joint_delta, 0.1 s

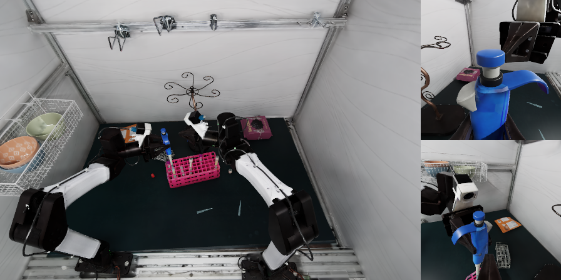R joints 27 94 77 6 -47 -10, 366 24 331, 25 96 -13, 97 -25 5, 0. L joints -10 87 54 26 61 7, 368 96 276, 33 -94 -5, -94 -33 -1, 32. Camera -112 -110 876, 64 5 -77, 6 -100 -1

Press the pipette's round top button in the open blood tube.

R539519611462522569500 L500500500500500500468
